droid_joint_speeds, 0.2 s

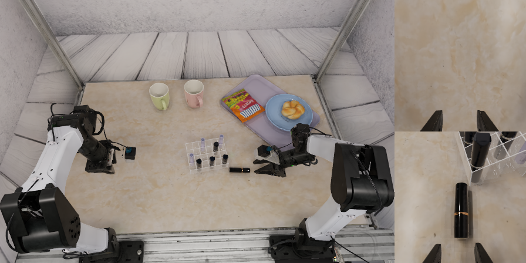R joints -5 100 49 -43 -51 -93, 266 -199 51, 4 78 -63, 100 -7 -2, 33. L joints 6 87 71 -76 10 96, 249 306 136, -2 -18 -98, -100 0 2, 32. Camera -83 26 873, 53 -1 -85, -3 -100 -1

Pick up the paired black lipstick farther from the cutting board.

[-0.01, 0.00, -0.02, 0.00, -0.02, 0.00, 0.65, 0.01, 0.00, 0.00, -0.01, 0.00, 0.00, 0.65]
